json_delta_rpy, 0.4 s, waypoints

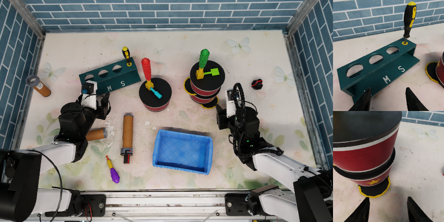R 342 -221 72, 85 15 -50, 20 -98 5, 53. L 382 236 94, 92 -21 -34, -24 -97 -4, 52. Camera 10 -12 845, 37 1 -93, 0 -100 -1

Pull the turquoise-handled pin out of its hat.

{"right": {"position": {"x": -16.2, "y": 66.7, "z": 7.7}, "rotation": {"roll": 1.4, "pitch": -0.4, "yaw": 11.2}, "grip": 0.39}, "left": {"position": {"x": -2.8, "y": -46.4, "z": 11.3}, "rotation": {"roll": -2.5, "pitch": -4.1, "yaw": -11.4}, "grip": 0.39}}
